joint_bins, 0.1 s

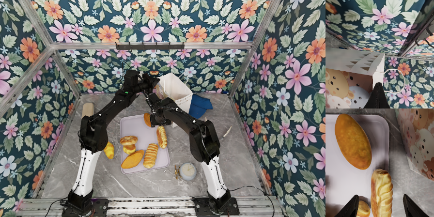R joints 36 123 109 -60 7 24, 406 -43 108, 28 5 -96, 18 -98 0, 65. L joints -22 136 124 3 29 -85, 600 -32 273, 62 -77 -16, 9 -13 99, 0. Camera -124 -52 893, 63 -1 -77, -1 -100 0

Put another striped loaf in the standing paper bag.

128 127 118 136 129 128 188 128 128 128 128 128 128 0
